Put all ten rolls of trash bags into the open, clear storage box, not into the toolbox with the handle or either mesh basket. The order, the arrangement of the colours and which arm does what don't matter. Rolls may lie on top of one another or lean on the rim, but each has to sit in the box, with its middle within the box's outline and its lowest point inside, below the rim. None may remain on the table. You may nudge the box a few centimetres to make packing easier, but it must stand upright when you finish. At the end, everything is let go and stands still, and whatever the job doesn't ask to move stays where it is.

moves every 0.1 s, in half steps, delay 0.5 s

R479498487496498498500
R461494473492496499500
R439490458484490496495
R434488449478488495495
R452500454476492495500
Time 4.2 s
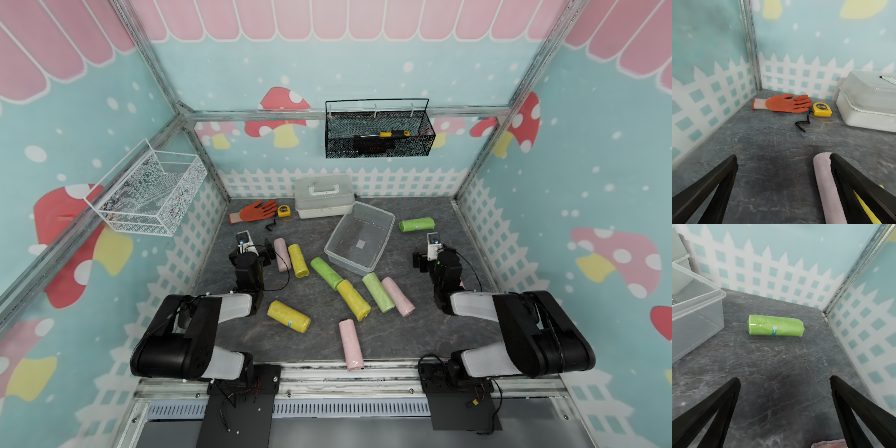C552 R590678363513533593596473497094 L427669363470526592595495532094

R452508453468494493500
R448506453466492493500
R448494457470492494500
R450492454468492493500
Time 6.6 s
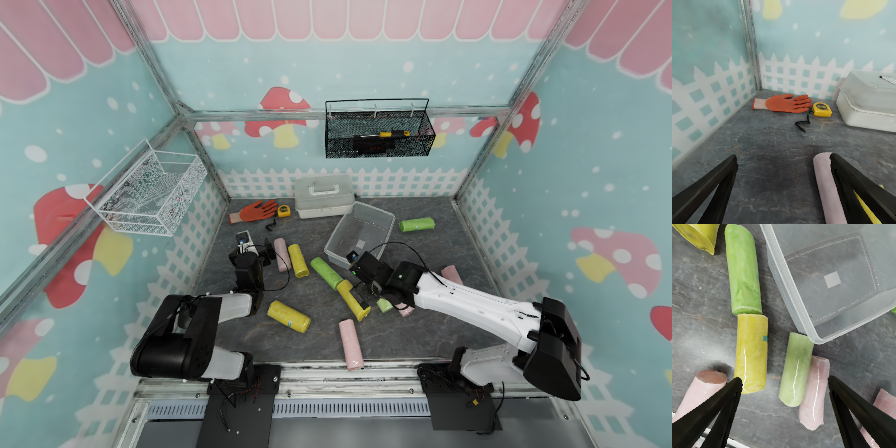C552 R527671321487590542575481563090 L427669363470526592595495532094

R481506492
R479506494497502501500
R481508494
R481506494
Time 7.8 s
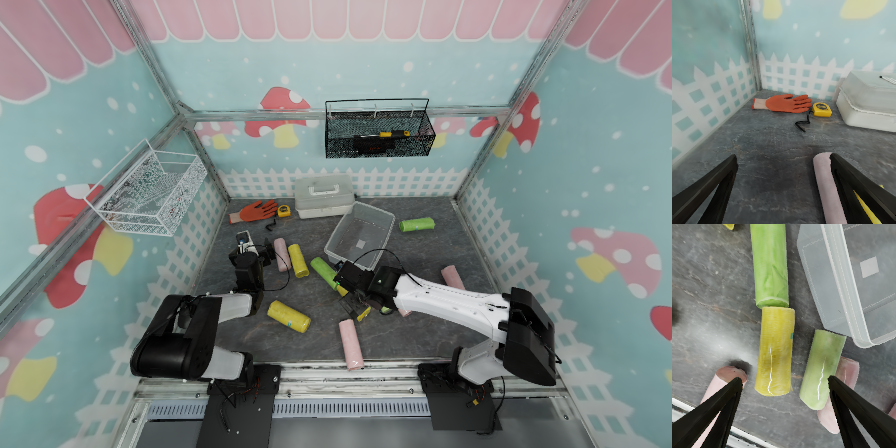C552 R521678316489593535573484566090 L427669363470526592595495532094

hold
R503502497
R503500497
R503500499
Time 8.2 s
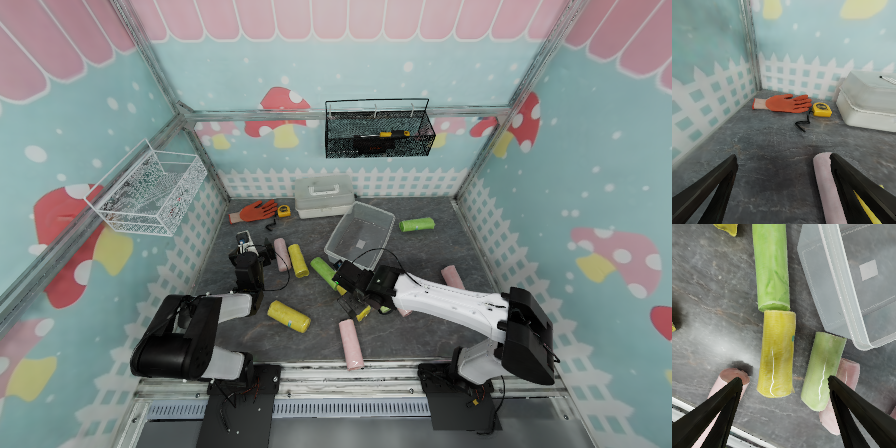C552 R520677316488593535574484566090 L427669363470526592595495532094

hold
hold
hold
R498522506494502500500
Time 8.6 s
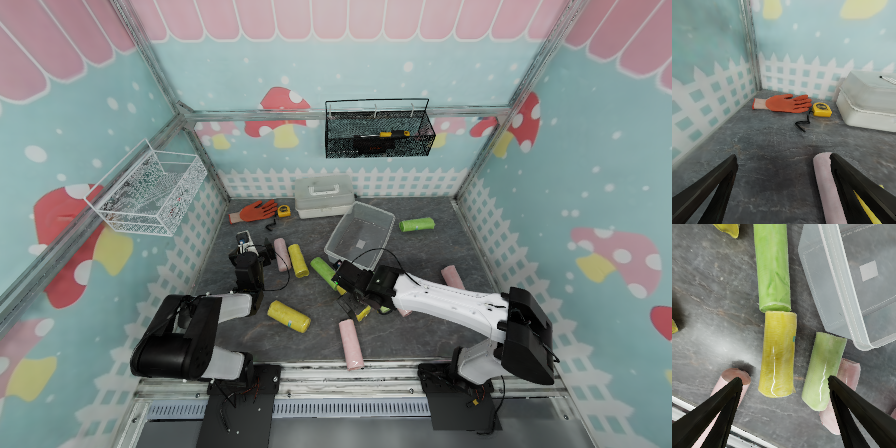C552 R520677316488593535574484566090 L427669363470526592595495532094

R494544510489506500500
R491570518485510500500
R488582523481514503500
R489566521485514505500
R491562518491510505500
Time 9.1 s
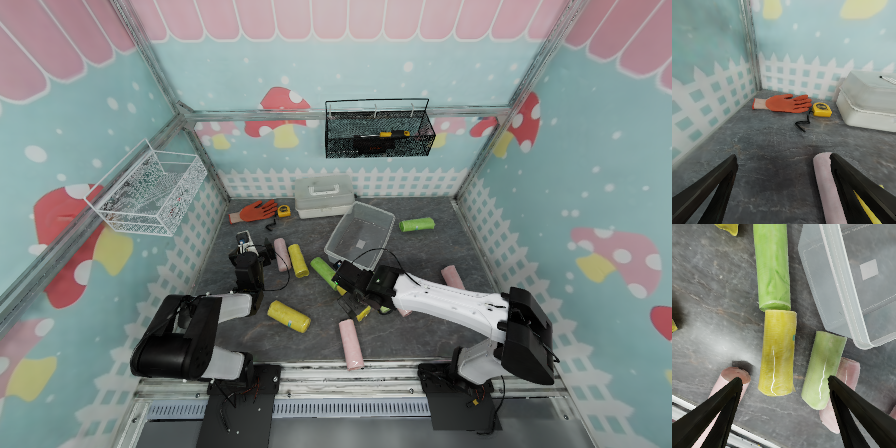C552 R520677315489593535574484566090 L427669363470526592595495532094

R491560516497506507500
R494554515500504506500 L508500497494500498500
R504552512 L515498495491500496500
R504540510499502502460 L520494493486502492500
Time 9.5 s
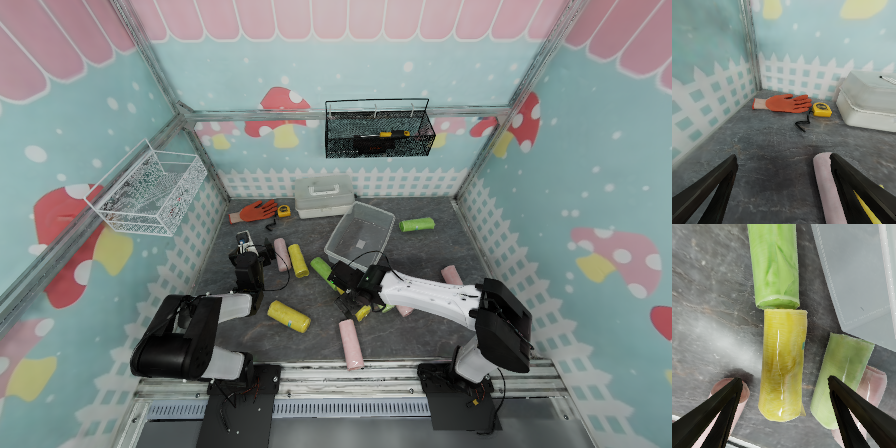C552 R519687317493596527576488564090 L427669363470526592595495532094

R504532510501502503460 L519486497485500490500
R508524507500502500460 L514484497481498488500
R510520506500502500473 L517490496477498486500
R512512503500502500481 L519500490472498484500
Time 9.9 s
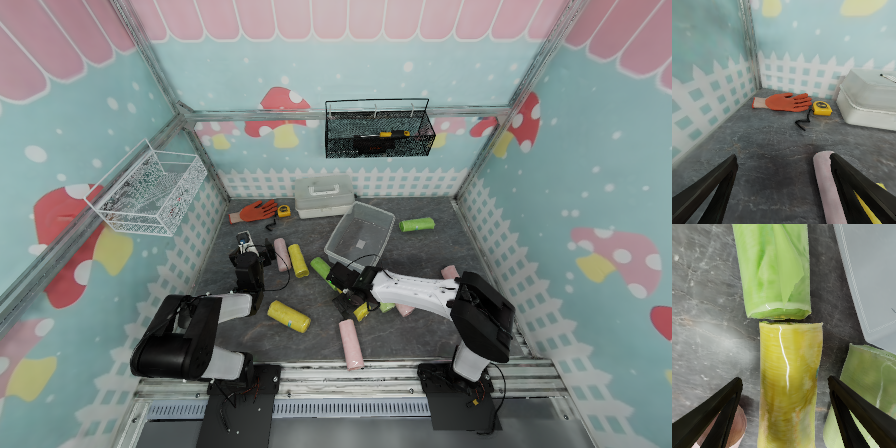C552 R517695318492597524577491563090 L428671363471528591595495531094

R513506501499502497484 L520502489469498485500
R513488499499502497484 L521504487467498485494
R513468499499502497484 L523502486468500483494
R513438501497500501490 L521502485470500483495
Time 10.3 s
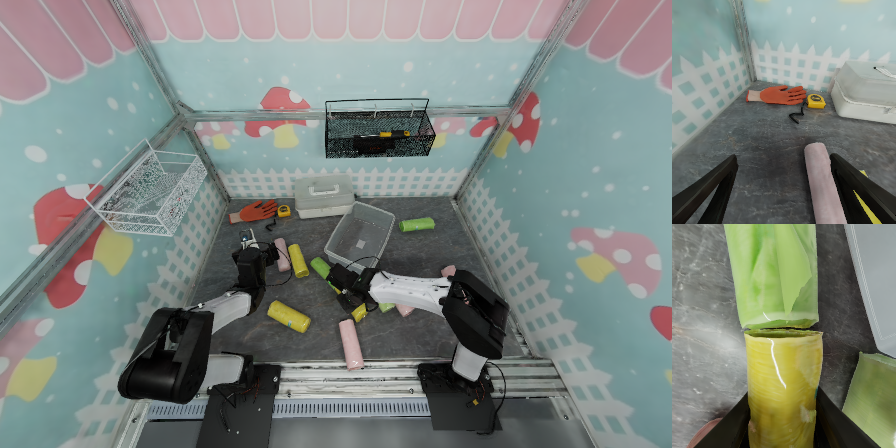C552 R516698319490596525578492562042 L431669362474536590595494530094

R509410504498496504490 L522502483472500484500
R509404506499496508490 L519500486476500486500
R510400513497490512490 L519498486477500486500
R516406515493484512490 L518496488479500487500
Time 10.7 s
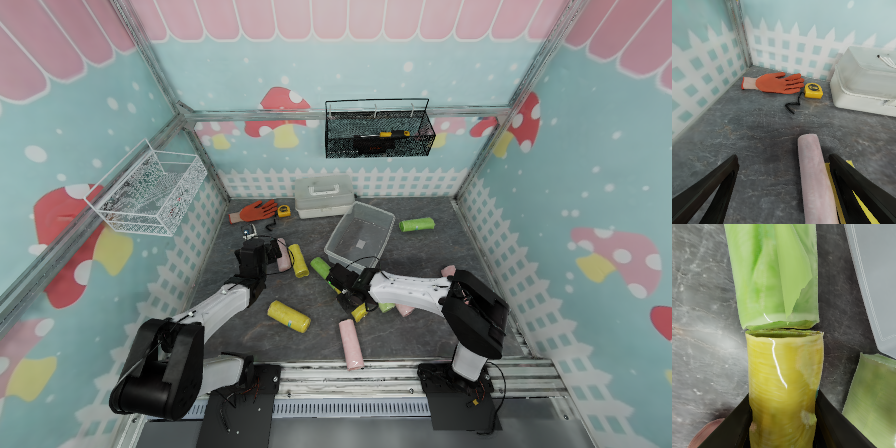C552 R516698319491597524578492562040 L435669361477550583595492531091

R515410517490480513490 L519496490479502487500
R512410529490474515490 L521500491479502487500
R509412536488472519490 L521502491477500488500
R508420540488470519490 L521506491477500488500
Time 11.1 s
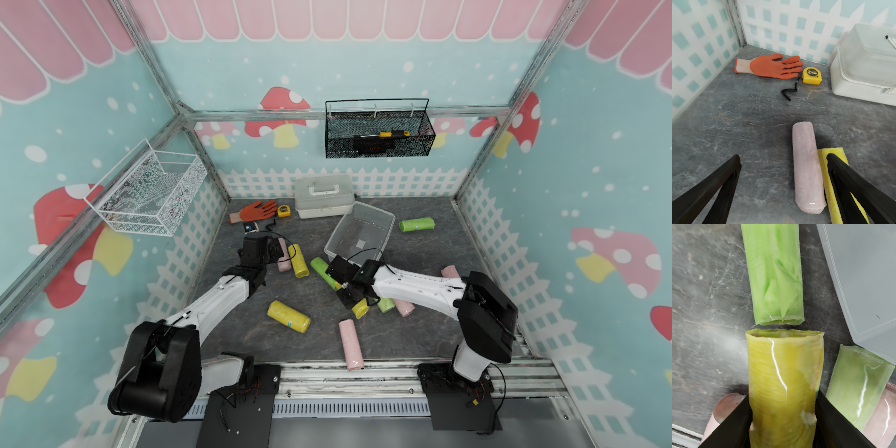C552 R515687320489597523577494563040 L437670360481562576594490532088

R508438549486470518490 L521504491477500488500
R504462554483468515490 L520504489477500488500
R504478554482468512490 L520504489477500488500
R504490558483466515490 L522504489477500488494
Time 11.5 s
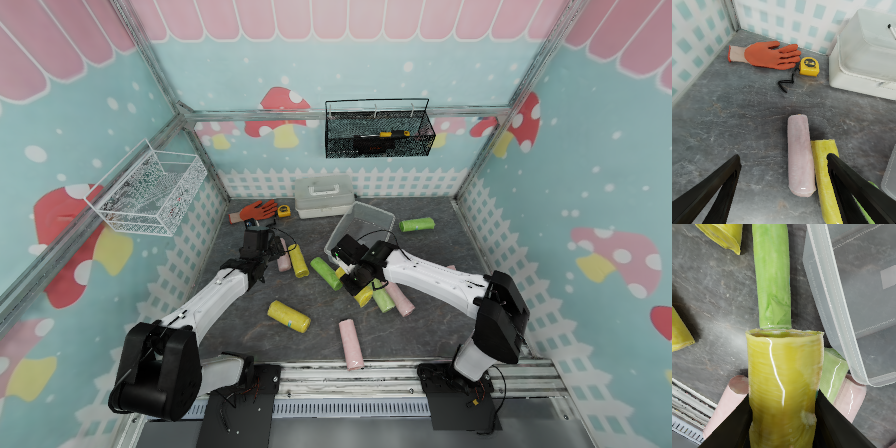C552 R516674325481596518573502568040 L440670359485570570594488532088

R504492554484466517490 L519506490477500488494
R502494548486470518490 L519506490479500489500
R502496533488474514490 L515506491482500491500
R500502522489478511490 L514510493488500493500
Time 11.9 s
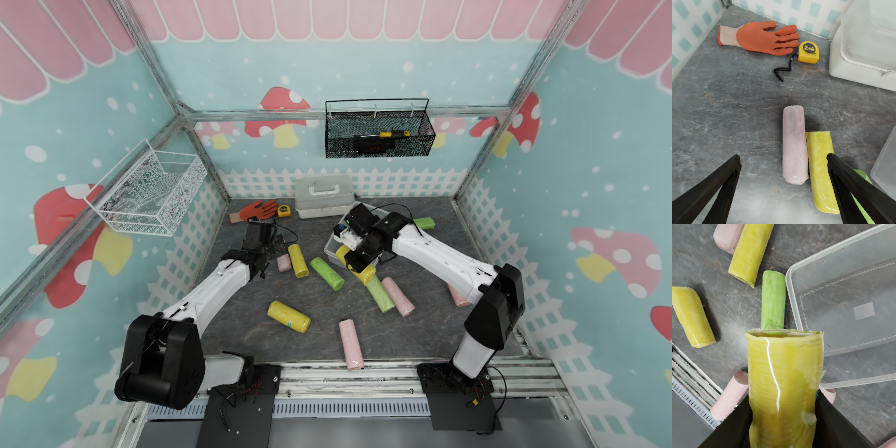C552 R516663336469594512565512575040 L443670358489577562593487533088

R498506514492482510490 L512514498491500494500
R501508513492486510490 L512514503493500497500
R504510512493490508490 L511514505494500498500
R503506514494492509490 L510510506
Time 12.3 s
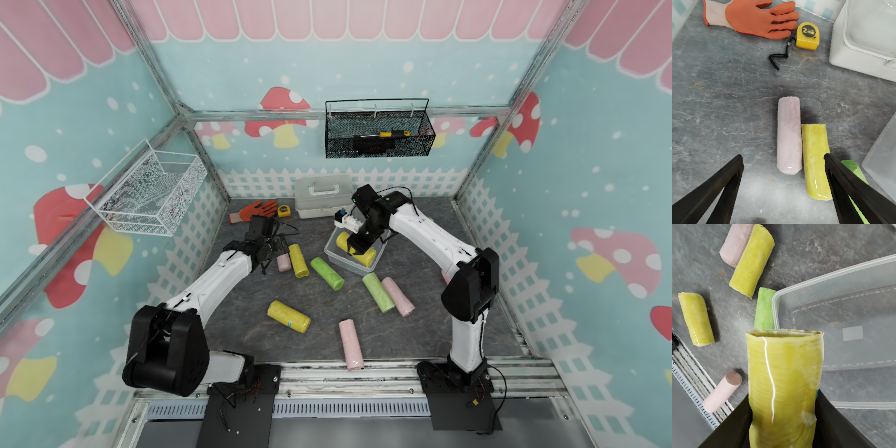C552 R517662348462593503556520581040 L446671358493584554593485534082

R503504514495492507490 L508504507
R501504513495492507490 L507504509499498497500
R503506514495494507490 L507504509
R504506510495494507490 L507504509
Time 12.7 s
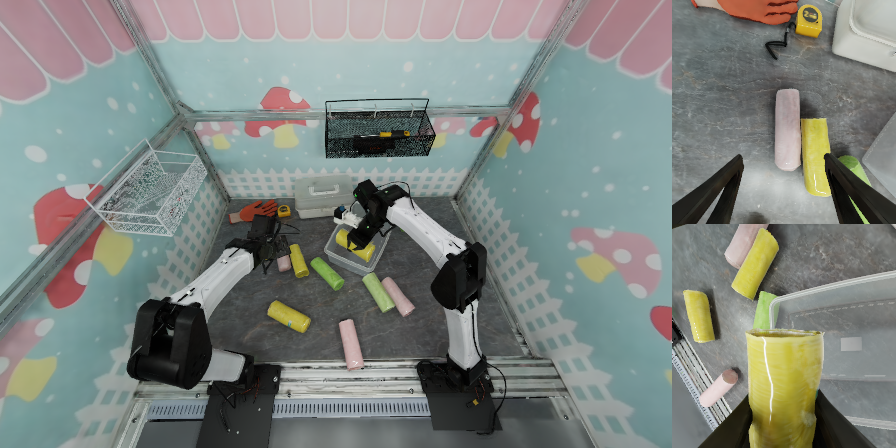C552 R516663352460592497549524584040 L447675357495586550593485534082

R505504504495496507490 L506498511
R502500501495496507490 L504494510
R501498498496496505490 L505494509
R501498498496498505490 L503494508
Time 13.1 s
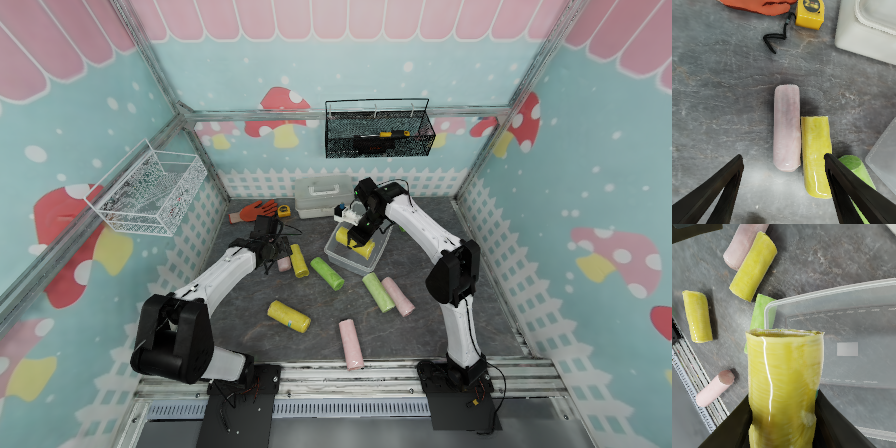C552 R516664355459591496547525585040 L448677357495587548593486534082

R503500499496498505490 L503494508
L503494510
L501494507
L502494505
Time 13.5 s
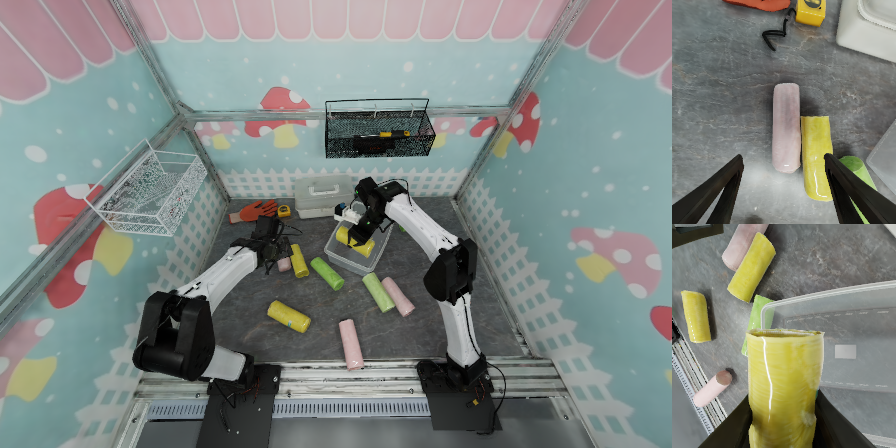C552 R517665357458591495546526585040 L448678357496588548593486535082

R499504497 L501496503
hold
hold
hold
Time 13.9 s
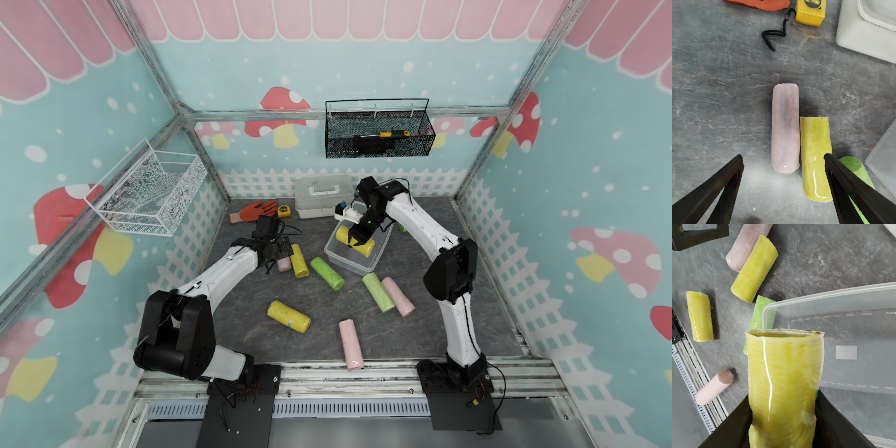C552 R517664357456590494545528585040 L449677358496588548593485535082

hold
hold
R497522501 L497522507498500499494
R492542503 L493544517498502499494
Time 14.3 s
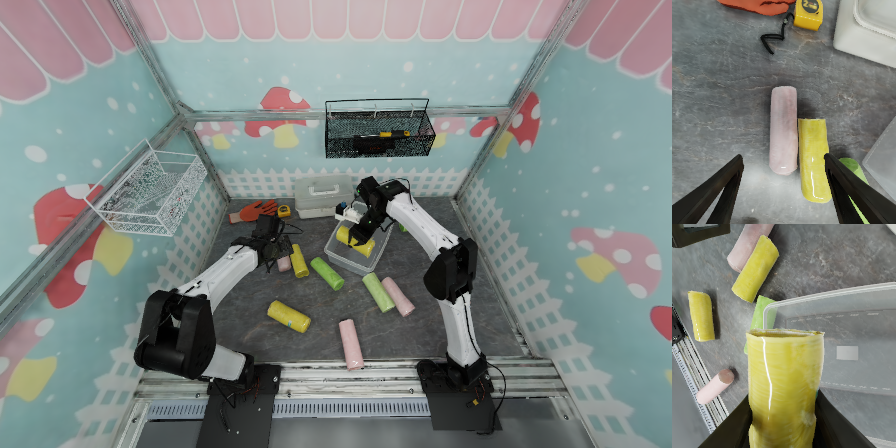C552 R517664357456589493544528585040 L449677358496587549592485535082

R489566506 L492566525500502500494
R486576514 L491580529
R484568517507502503490 L487576521
R484570519509502504490 L487572521
R483572521510502506490 L489568521502504501500
R484552519509502506490 L491550516
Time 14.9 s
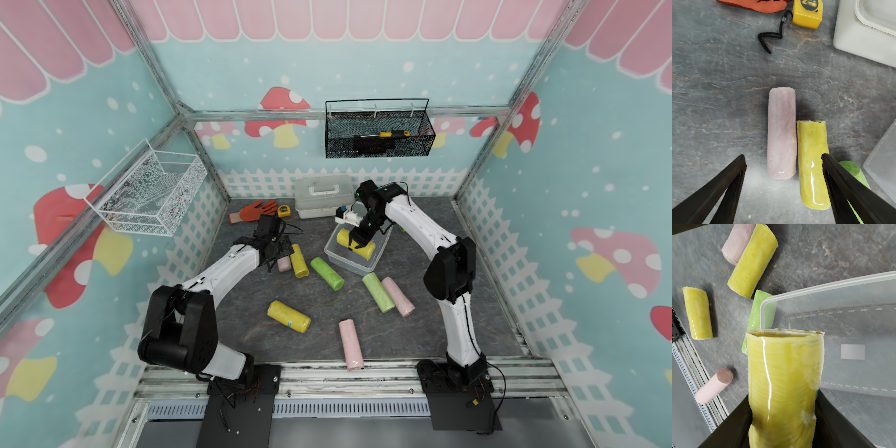C552 R517669356457590491545530584040 L449680360497587549592484535076

R484546517509502506490 L490552504
R484542517509502506490 L489554491492504503500
R487540512507500505490 L488560487490504504500
R487536510 L488566482487502505500
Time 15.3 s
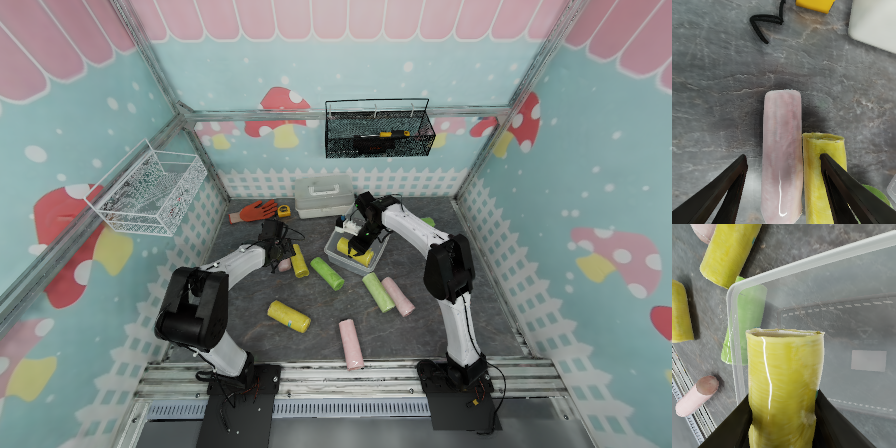C552 R518682355458590490545531584040 L449690365497587549592483535074

R487524510504502502520 L489564474484504507460
R491516507504502502520 L493546475487504505460
R491506505504502502515 L494524483494502504470
R493500501 L495518485494502504486
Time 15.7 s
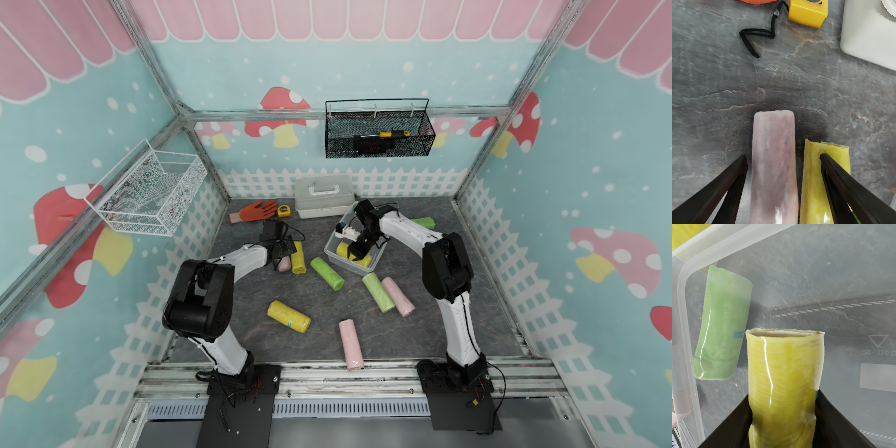C552 R517691356457590491545530584040 L449692371499584554592480533074

R496476500 L497512481494502504490
R497450501 L496504479494502504490
R504418500 L494482478494502504490
R509388499504506502500 L493458475494500504490
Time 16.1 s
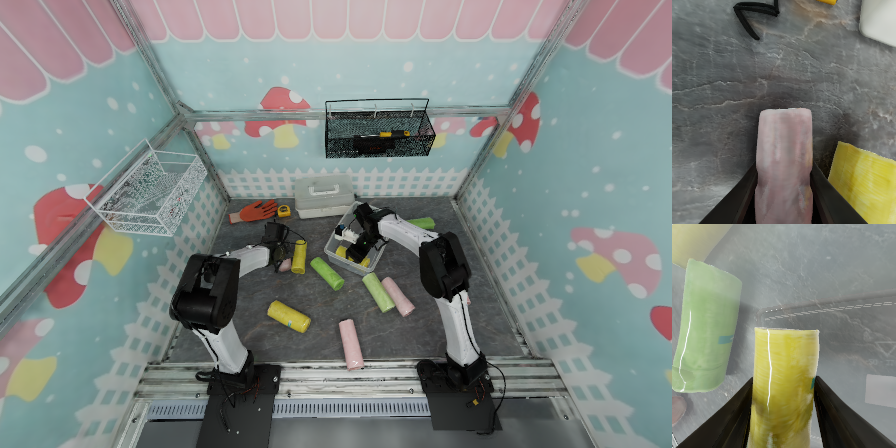C552 R516695358457590492545529585058 L449698370498586551592482534037

R525376486504514500500 L502416475496496500490
R537366472507520499500 L512378481501492498490
R548380468508524497506 L530372491505484493490
R556410464507524494506 L539390488505478493490
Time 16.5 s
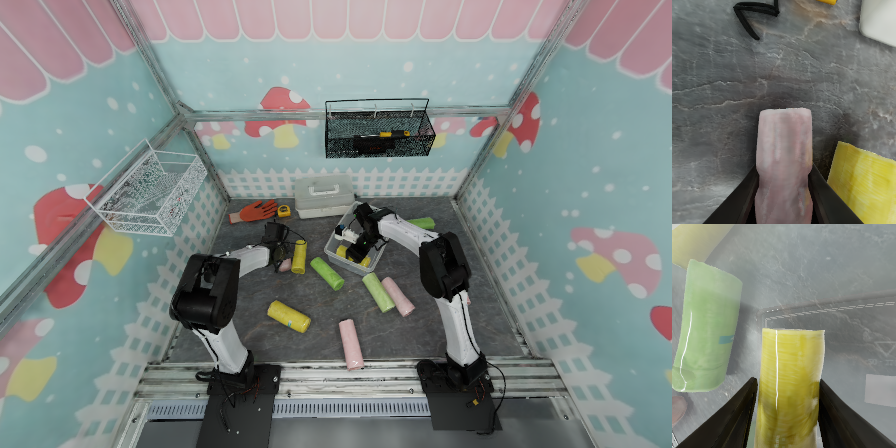C552 R516693358457590492545529585058 L449698370498586551592482534035

R560442464504524491500 L542420481499472493490
R547468474502520490500 L521456474495474496490
R549474475506520491507 L525460480495472496490
R552472474507522494507 L533460488500468496490
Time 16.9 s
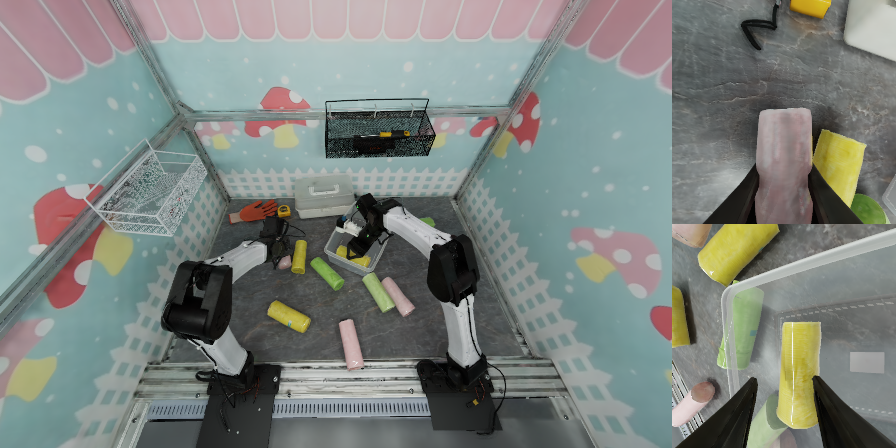C552 R518679355455589494547529583060 L451687368499587550592481535035

R559466468511524494500 L549448496503466493490
R545462486514520497500 L538466498502472496490
R542468487514518497507 L536484495499470497490
R545478484514520497507 L539494494497468497490
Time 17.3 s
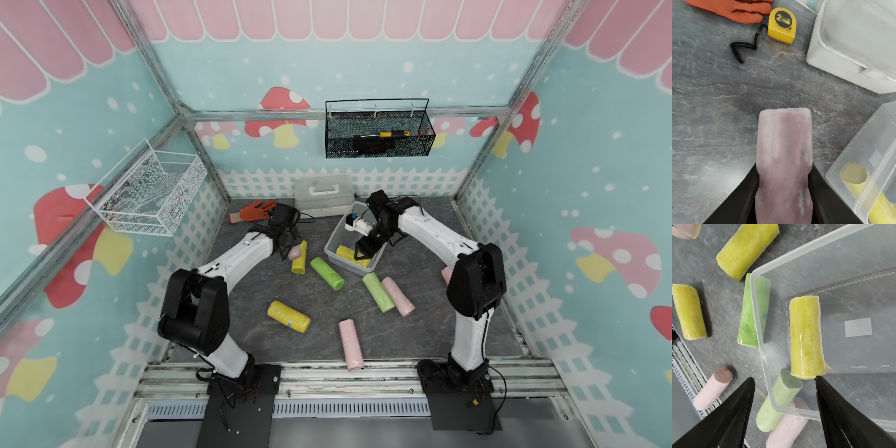C552 R524671349457590497555528579065 L461674368500586552588475541035

R556486473511522494500 L549488501498464495490
R544480483513518495500 L539488501501472498490
R542478487515520495500 L539488501501470498490
R545486484515520495500 L539492499501468498490
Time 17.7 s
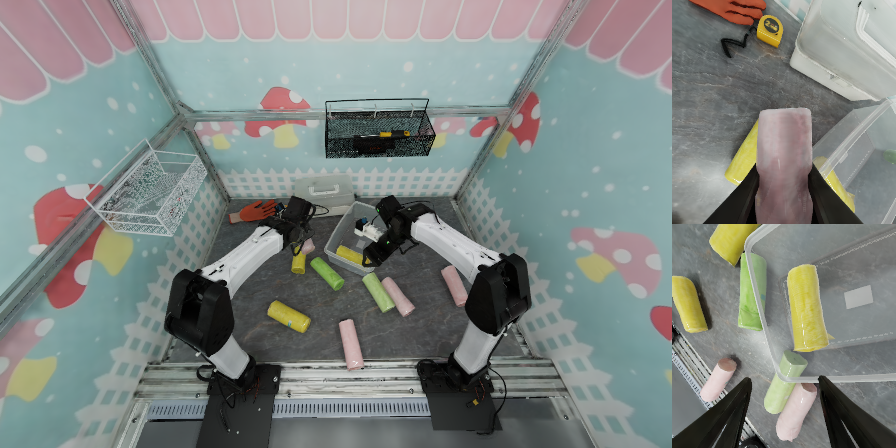C552 R532669342459591500562527574072 L472665369501584554581468548035

R556492473513524495500 L552490504502464496490
R545488486513520495500 L536494502500470500490
R544486488515520495500 L538496498500470500490
R545492484515520495500 L537500500500468500490
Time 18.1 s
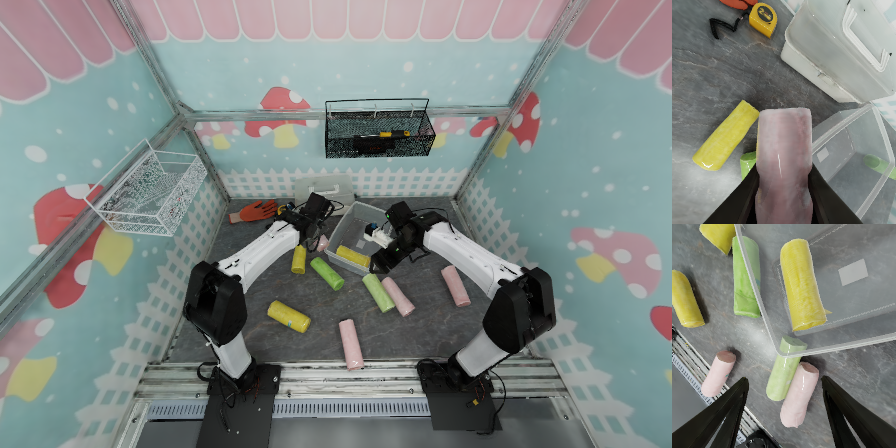C552 R538668337461592504567526569077 L483663370499584554574464557035

R556498473513522495500 L549498503501464498490
R545492484513518495500 L530504499501470503490
R545494486513518495500 L533508494499472502490
R545502484510518496500 L524512495498474504490
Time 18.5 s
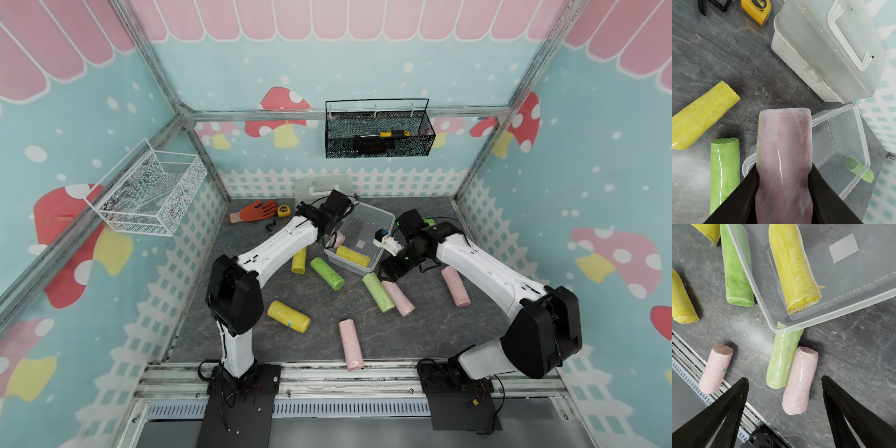C552 R544668331463593508573524564077 L495661371498583555565459564035

R548508477510518496500 L528512501500474504490
R544502483510516496500 L518514499500476506490
R531506493512512496500 L509520495498480510490
R523512501510510496500 L503520493497486512490
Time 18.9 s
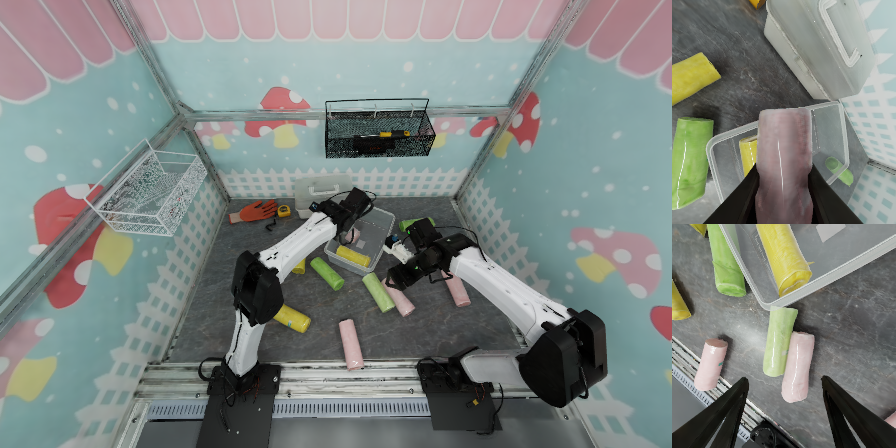C552 R550669325465593512577521560077 L506659373496583556554454571035

R520516504510508496500 L494520493497488512490
R516512509510508496500 L491518496497490512490
R515506510512508496500 L488516497499492513490
R514504512512508496500 L492516499499492513490
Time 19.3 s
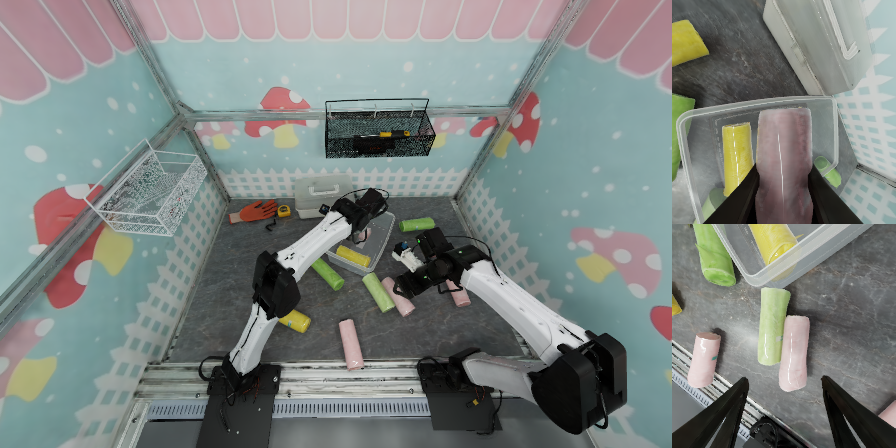C552 R556671320466593515581521555077 L515660374495582557545451575035

R515504510512508496500 L493516497499492513490
R515506510512506496500 L494518498499494513490
R513502510512506496500 L487516495498494514490
R512496513512506498500 L481514494498496514490
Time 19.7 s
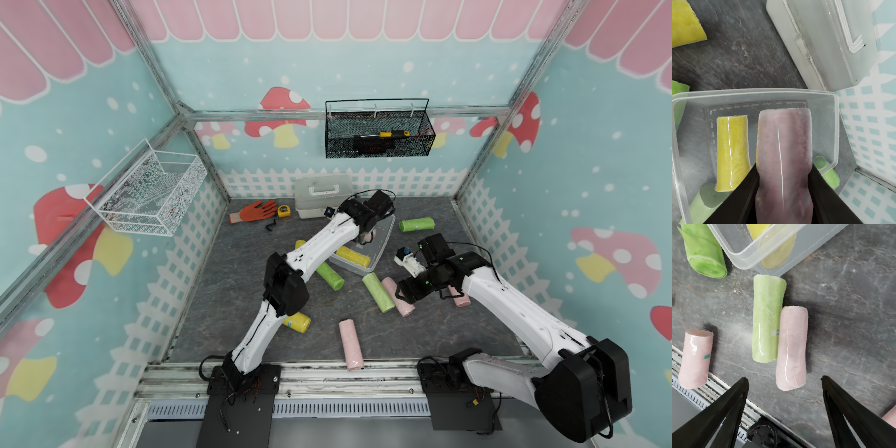C552 R558675318467593514582520554077 L518661374493583556542451577035

R511490515512506498500 L477510497499496513490
R509490515512506498500 L477510497499496513490
R508490512510504497500 L477510497499496513490
R508492512510504497500 L477508497499496513490
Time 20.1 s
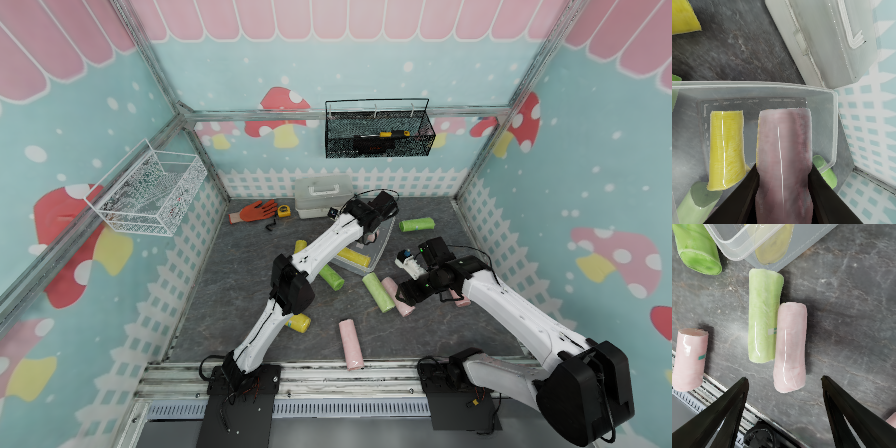C552 R559678317468593515582520553077 L521662374493582556540451577035

R507494509508504497500 L480510496499496513490
R506496507505504498500 L484508498498498510490
R505500504 L488508497497498507490
L494508498
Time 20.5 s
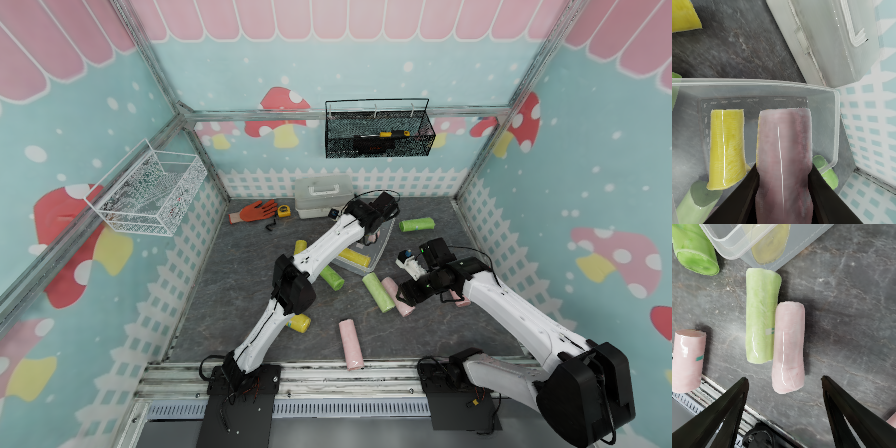C552 R559678318468593516583519553077 L521663374493582556540451577035

L498506499
L503500503
L505492504
L506490502
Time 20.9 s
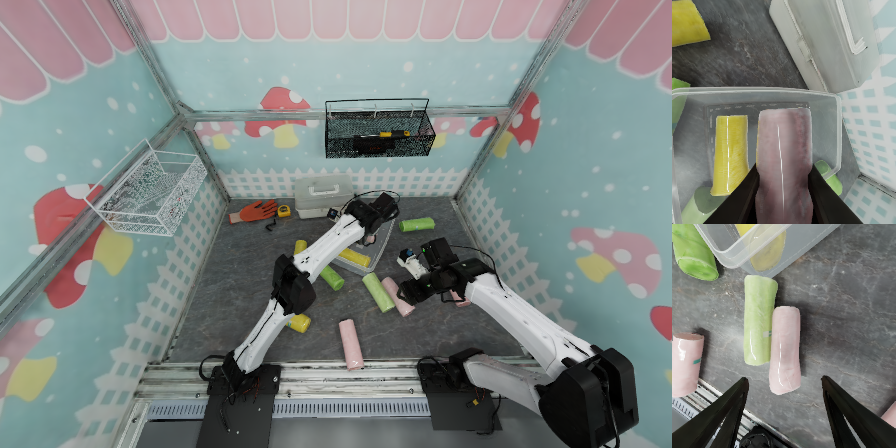C552 R560677319469593520584517552077 L519663373488582556541452578035

L502494501
hold
hold
R489520500 L501518503
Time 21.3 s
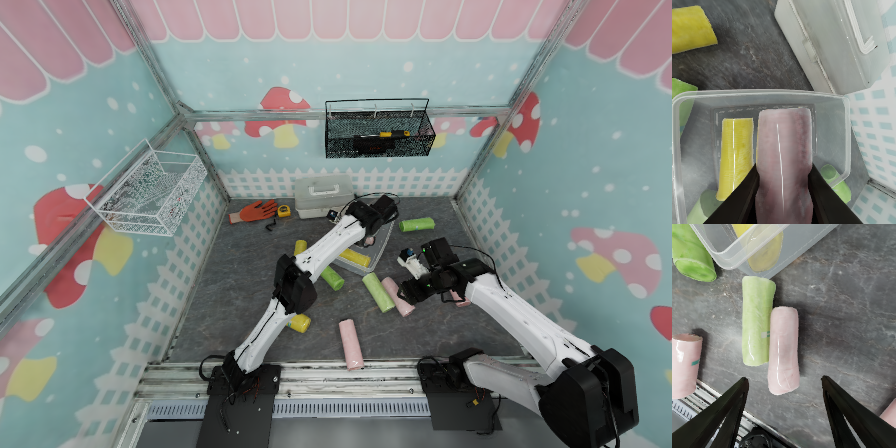C552 R560677319469593521584516552077 L518665373486583555542455579035

R481542499 L501536507497500501490
R473566502500498500506 L501560509495498502490
R468578509500498500506 L504562512496498500490
R472562517 L506564511
R473554524508500501500 L503580510492498503490
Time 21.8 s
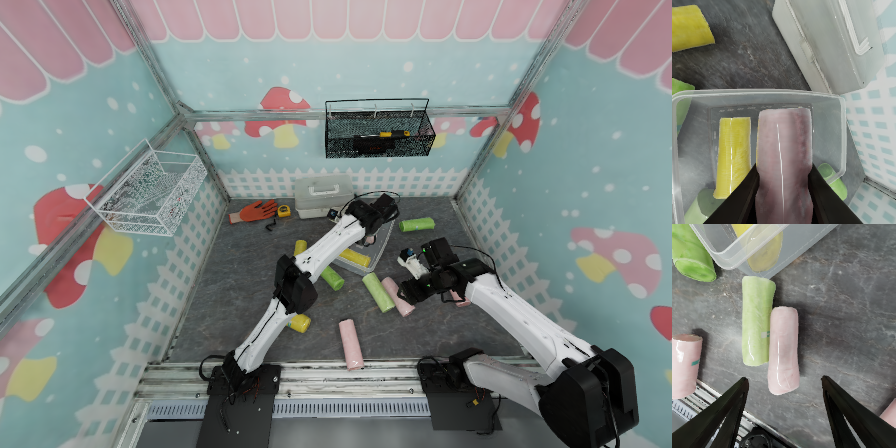C552 R560677319469593521584516552077 L518664373486582555542454578035

R472550527510500502500 L503590510492498503490
R476552523506500500500 L501588507493498501490
R486556514 L498584506
R500560504499500491500 L500564506
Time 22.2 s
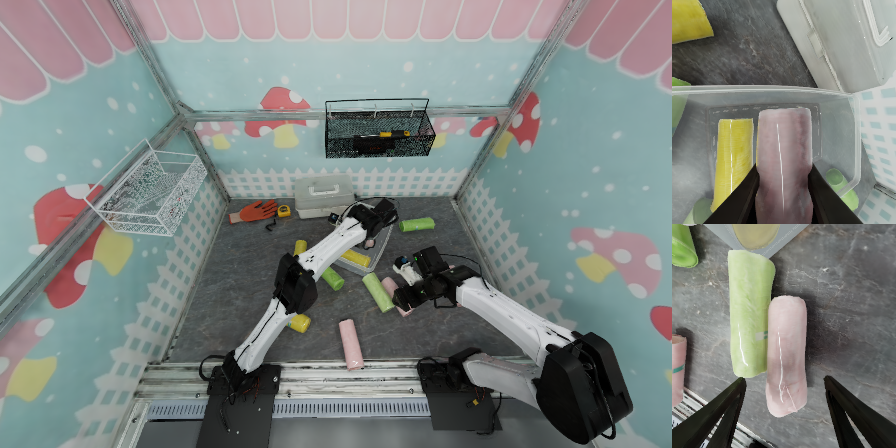C552 R558688317470594517584517551082 L518671373484583553543457580035

R510566496495500485500 L501546507
R519562490494502483460 L502534505500498496521
R528560485491502479460 L500528504500498496521
R542562481490504472460 L499518502499500497514
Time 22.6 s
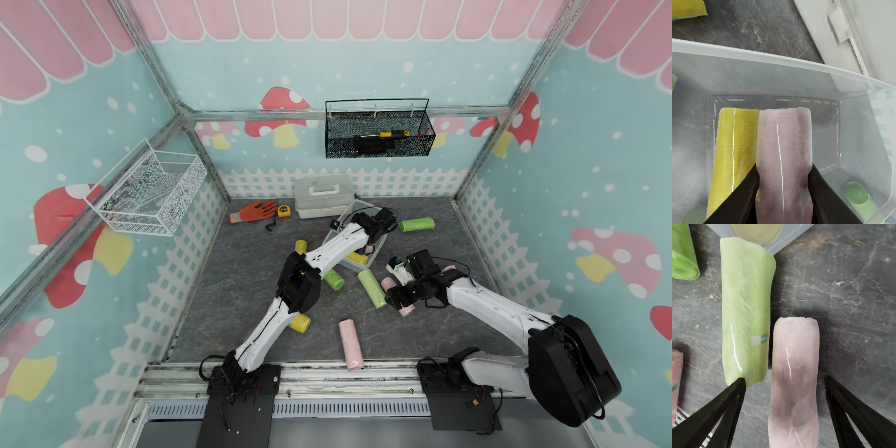C552 R553692321464591522583521552082 L518683374481584550544461581035

R537554472486502475480 L496516498
R538536470488502478487 L496488494
R539528468488502478487 L496464490
R547506463488502478487 L492424484496506500500
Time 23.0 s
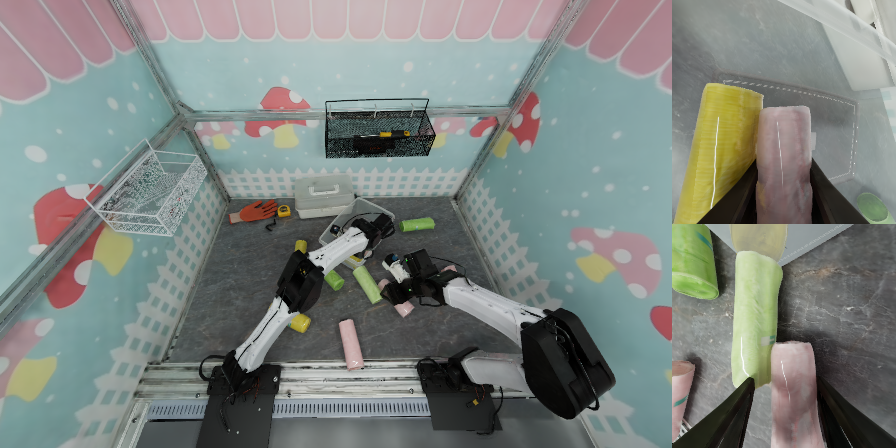C552 R548693325458587526581523554054 L519688374482584551543460581047

R554486457486500477490 L484400476497512501500
R556460458488498478490 L470408468496520505500
R548436468490494483490 L463408468497528503500
R535416482496492488490 L462416472499534502500
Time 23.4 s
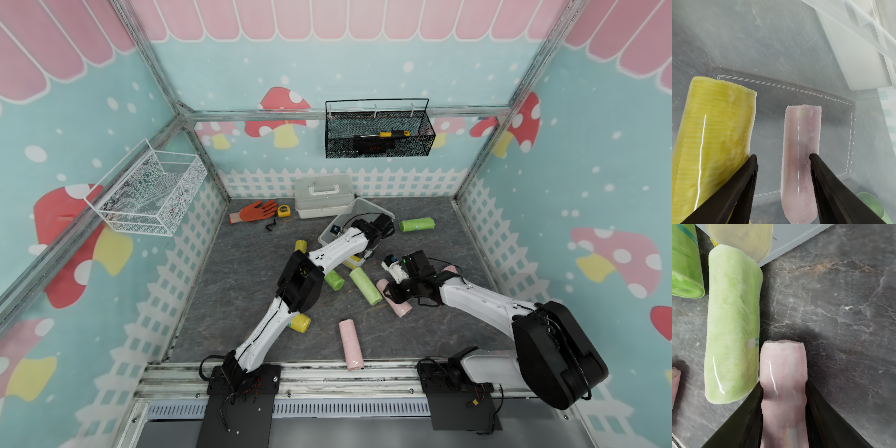C552 R549695326459587526582522554037 L519688375483584552542459581054

R521406506504486491490 L462438478500536500506
R513412521506482490490 L463456485500538500506
R509418530505480487490 L465464486499538497500
R507444520503482488490 L481468492500530496500
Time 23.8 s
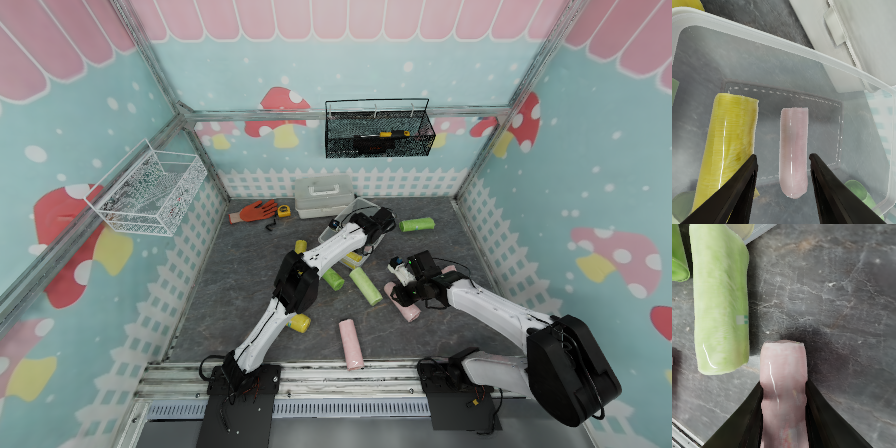C552 R556692321467592523584517551037 L517678373483584552546461579054

R500456532503482488490 L483468493502532494507
R495462545505480487490 L478472491502534494507
R487454568510480487490 L464478483502536496500
R490460556510484491490 L476472490502530494500
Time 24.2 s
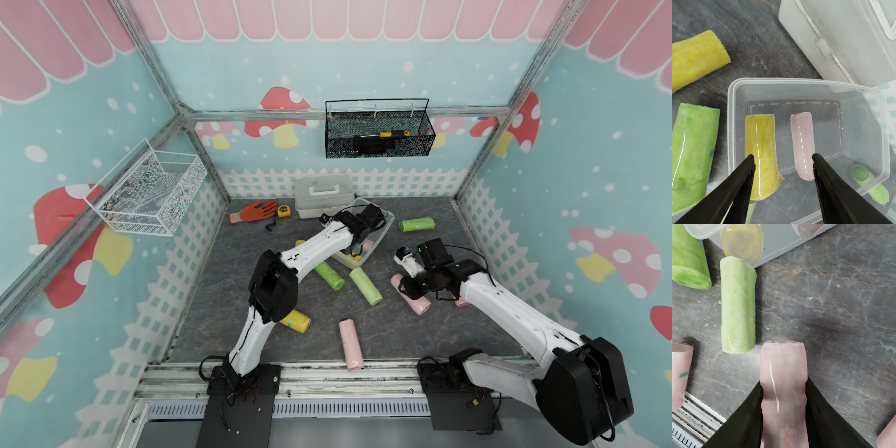C552 R559678324469592526583512555037 L508671368486584552559464573059

R487464559510482491490 L479470494505530493508
R484470565509482489490 L480476492505534493508
R478468582512480487490 L468486483504538495500
R483474564510484491490 L476482490504532495500
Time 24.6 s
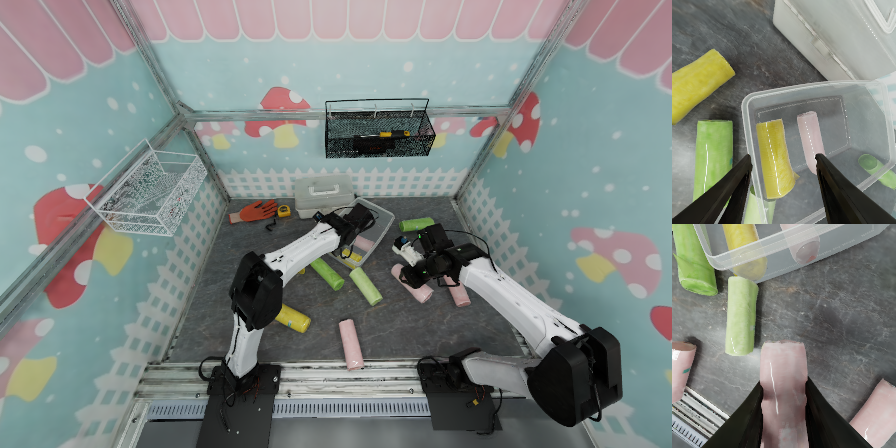C552 R559671331472593525579507561037 L503669366491585552568466565065

R481476562512482492490 L480478492507532494506
R477474566513480490490 L481480492507534494506
R470470585513478488490 L470488483504538495500
R477476568511482489490 L478484491505532493500
